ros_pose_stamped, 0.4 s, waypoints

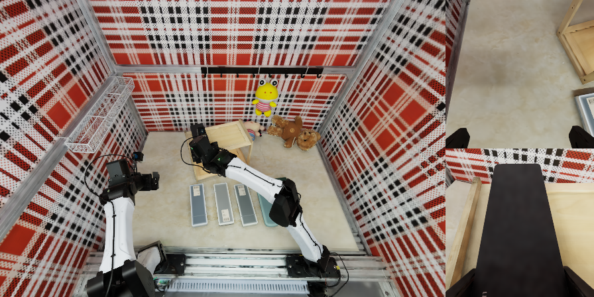R 433 148 234, 82 23 -53, 29 -96 3, 69. L 288 379 210, 69 0 -72, 1 -100 1, 86. Camera -106 52 882, 64 1 -77, 2 -100 0
right_pose: {position: {x: 0.4334, y: 0.1478, z: 0.2345}, orientation: {x: -0.864, y: -0.133, z: -0.483, w: 0.058}}
right_gripper: {position: 0.0686}
left_pose: {position: {x: 0.2884, y: 0.3794, z: 0.2096}, orientation: {x: 0.928, y: 0.005, z: 0.372, w: 0.001}}
left_gripper: {position: 0.0860}

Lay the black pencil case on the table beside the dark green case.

right_pose: {position: {x: 0.3920, y: 0.1194, z: 0.2824}, orientation: {x: -0.859, y: -0.111, z: -0.496, w: 0.062}}
right_gripper: {position: 0.0275}
left_pose: {position: {x: 0.2886, y: 0.3795, z: 0.2096}, orientation: {x: 0.928, y: 0.005, z: 0.373, w: 0.001}}
left_gripper: {position: 0.0858}
